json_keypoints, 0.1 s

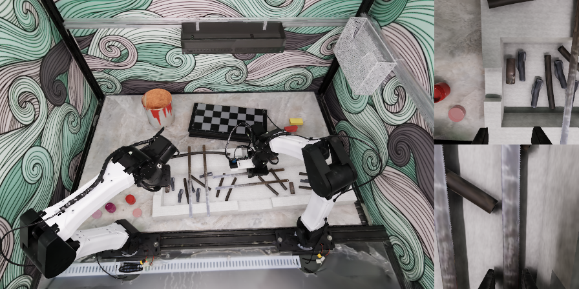R 263 -139 26, -4 25 -97, 100 9 -2, 21. L 183 198 156, 28 1 -96, 5 -100 0, 36. Camera -180 21 918, 55 -3 -83, -4 -100 1
{"right": {"points": [268.1, -168.8, 142.5, 242.8, -140.8, 26.8, 284.0, -137.1, 26.0]}, "left": {"points": [148.8, 196.9, 271.3, 184.0, 170.3, 156.3, 181.5, 226.0, 156.1]}}

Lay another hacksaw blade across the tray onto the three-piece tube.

{"right": {"points": [268.2, -168.7, 142.5, 243.1, -140.7, 26.8, 284.0, -137.1, 26.0]}, "left": {"points": [148.9, 197.0, 271.3, 184.0, 170.3, 156.3, 181.6, 226.0, 156.1]}}
